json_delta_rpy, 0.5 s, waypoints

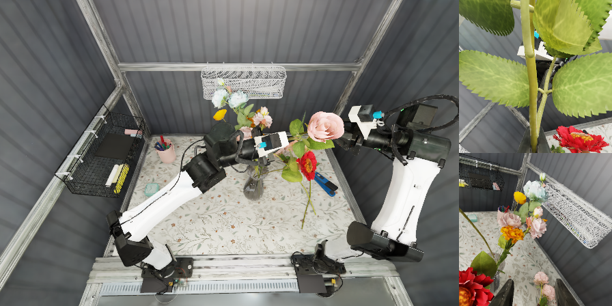R 293 -265 493, 60 77 -22, 79 -52 33, 39. L 219 -109 526, 21 -97 12, -78 -24 -57, 1. Camera -123 56 894, 63 -1 -78, -2 -100 0

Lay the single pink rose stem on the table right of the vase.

{"right": {"position": {"x": -2.5, "y": 0.5, "z": 2.0}, "rotation": {"roll": -0.1, "pitch": -1.0, "yaw": 0.4}}, "left": {"position": {"x": 74.0, "y": -51.9, "z": 44.2}, "rotation": {"roll": -23.6, "pitch": 11.7, "yaw": -19.5}, "grip": 0.00}}
